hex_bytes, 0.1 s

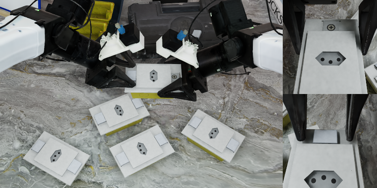R 53 606 428, -84 54 0, 1 2 100, 77. L -21 592 430, 78 62 -1, -2 0 -100, 48. Camera 746, 1 84 54, 100 -1 0

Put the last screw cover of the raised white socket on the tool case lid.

80080080080080080097C800800800800800800834
